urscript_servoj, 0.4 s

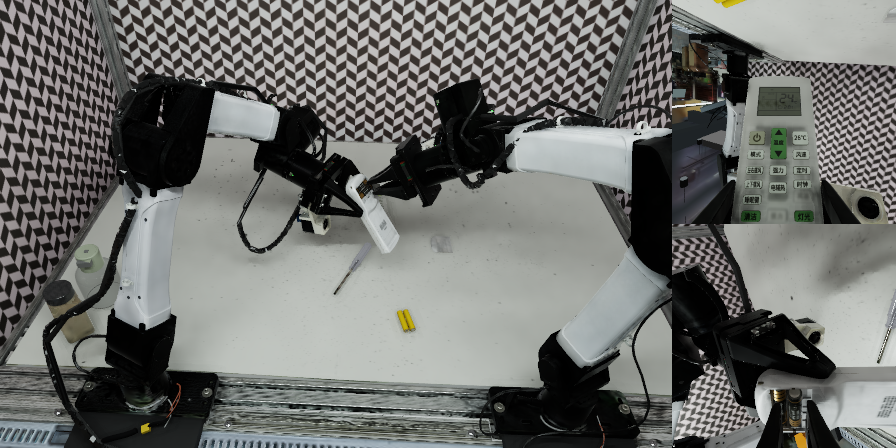R joints 30 80 57 -19 -33 71, 287 -30 202, 26 78 -56, -30 -49 -82, 13. L joints -25 114 83 -49 75 -105, 280 -7 169, -39 -88 -26, 92 -38 -10, 53. Camera -393 4 707, 75 4 -66, 5 -100 0
servoj([0.5150, 1.4009, 1.0022, -0.3255, -0.5764, 1.2378]) # right
rq_move(218) # right
servoj([-0.4381, 1.9934, 1.4424, -0.8552, 1.3048, -1.8336]) # left
rq_move(112) # left

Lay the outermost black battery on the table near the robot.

servoj([0.5241, 1.4179, 1.0012, -0.3053, -0.5668, 1.2451]) # right
rq_move(221) # right
servoj([-0.4381, 1.9934, 1.4424, -0.8564, 1.3031, -1.8336]) # left
rq_move(222) # left
